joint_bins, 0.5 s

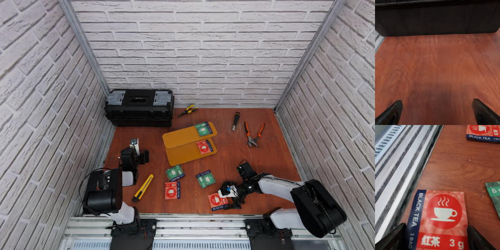R joints 25 79 22 -23 -48 -75, 119 -114 26, -20 72 -66, 97 24 -4, 77. L joints 8 90 22 38 2 6, 374 346 58, 86 8 -51, 5 -100 -7, 89. Camera -115 62 931, 61 0 -79, 0 -100 0

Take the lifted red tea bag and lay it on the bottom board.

129 127 128 127 129 128 203 128 128 128 128 128 128 255
